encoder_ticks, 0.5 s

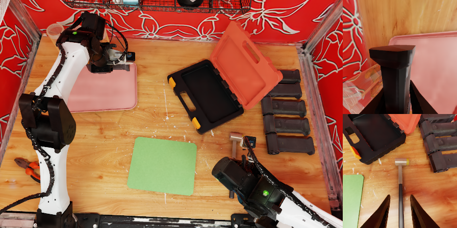R joints 52 50 28 -47 35 54, 183 -223 82, 62 -12 -77, -17 -99 2, 40. L joints -9 137 128 -59 2 81, 544 215 87, 36 -9 -93, -93 -3 -35, 39. Camera -2 -4 852, 41 -1 -91, 0 -100 2
2642,2619,2371,1514,2448,2668,40,1949,3607,3500,1371,2068,2966,39

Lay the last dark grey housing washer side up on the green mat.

2642,2619,2371,1514,2448,2668,40,1938,3580,3451,1388,2069,2899,29
